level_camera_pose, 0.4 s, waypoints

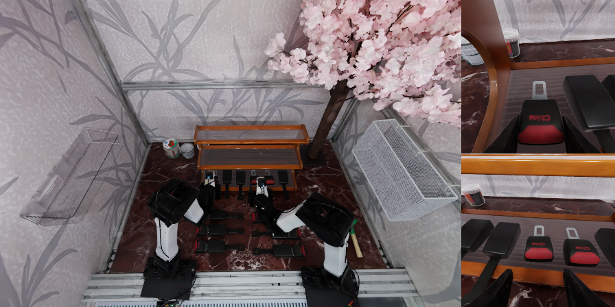R 119 842 471, -9 34 94, 100 0 10, 62. L -99 862 518, 9 35 93, 100 0 -10, 48. Camera 905, -1 77 63, 100 1 0
R530711368491534594600500510062 L475715380509535593600500490048

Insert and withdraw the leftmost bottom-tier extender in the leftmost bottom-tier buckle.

R530711368491534594600500510063 L475715380509535593600500491006
